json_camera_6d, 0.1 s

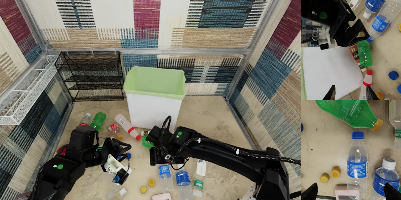R 61 261 677, -11 53 84, 99 -1 13, 92. L -94 197 588, 70 9 71, -40 87 29, 40. Camera 804, 1 -70 -71
{"right": {"position": [0.061, 0.261, 0.677], "rotation": [-0.074, -0.849, 0.524, 0.991, -0.005, 0.131], "gripper": 0.092}, "left": {"position": [-0.094, 0.197, 0.588], "rotation": [0.589, 0.483, -0.648, -0.400, 0.871, 0.286], "gripper": 0.040}}

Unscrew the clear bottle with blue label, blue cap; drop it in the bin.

{"right": {"position": [0.070, 0.289, 0.683], "rotation": [-0.114, -0.798, 0.592, 0.993, -0.073, 0.093], "gripper": 0.093}, "left": {"position": [-0.089, 0.197, 0.580], "rotation": [0.549, 0.526, -0.649, -0.396, 0.848, 0.352], "gripper": 0.041}}
